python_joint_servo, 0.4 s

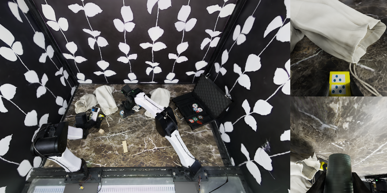R joints 42 142 133 -64 -25 109, 363 105 88, -8 49 -87, -91 -39 -13, 39. L joints 6 95 24 35 23 16, 367 279 34, 77 -31 -55, -37 -93 2, 27. Camera -120 -39 877, 63 -1 -77, -1 -100 1
right.servo_j([0.736, 2.482, 2.326, -1.124, -0.436, 1.900])
right.gripper.move(0.039)
left.servo_j([0.109, 1.662, 0.422, 0.606, 0.401, 0.277])
left.gripper.move(0.027)

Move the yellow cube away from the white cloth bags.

right.servo_j([0.681, 2.334, 2.266, -1.238, -0.249, 1.806])
right.gripper.move(0.032)
left.servo_j([-0.070, 1.553, 0.414, 0.525, 0.365, 0.250])
left.gripper.move(0.022)
